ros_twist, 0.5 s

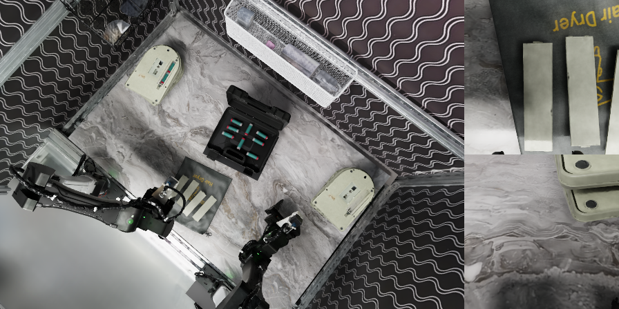R 384 -323 35, 87 -7 -50, -14 -99 -10, 93. L 145 63 90, 43 1 -90, 3 -100 0, 41. Camera 309 -103 1096, 10 8 -99, 64 -77 0

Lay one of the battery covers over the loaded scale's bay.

right_twist: {linear: {x: 0.000, y: 0.000, z: 0.000}, angular: {x: 0.00, y: 0.00, z: 0.00}}
right_gripper: {position: 0.093}
left_twist: {linear: {x: 0.055, y: -0.015, z: -0.043}, angular: {x: -0.07, y: -0.04, z: -0.01}}
left_gripper: {position: 0.042}
